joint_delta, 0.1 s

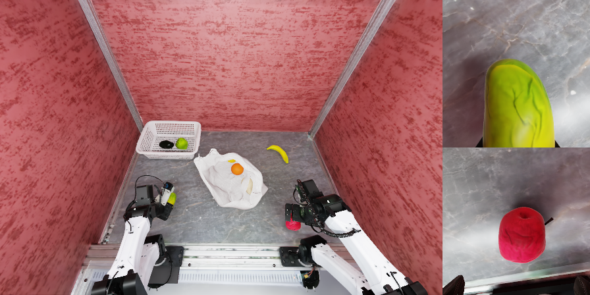R joints 15 47 40 -73 4 25, 130 -284 110, 17 -3 -99, -19 -98 0, 91. L joints 12 46 21 -38 16 30, 196 298 62, 48 -18 -86, -38 -92 -2, 37. Camera -125 56 883, 64 -1 -77, 0 -100 1

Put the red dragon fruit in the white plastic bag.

L432509594415570547463
